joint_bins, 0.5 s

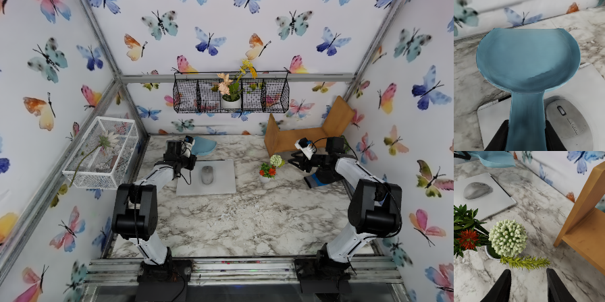R joints -11 100 70 -25 -52 -49, 427 -248 173, 49 72 -49, 83 -56 0, 37. L joints -3 99 63 -5 14 11, 467 234 133, 71 -28 -65, -37 -93 0, 32. Camera -119 65 884, 64 -1 -77, -1 -100 0

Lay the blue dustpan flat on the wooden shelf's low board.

139 145 192 76 134 122 99 131 136 150 105 156 152 59
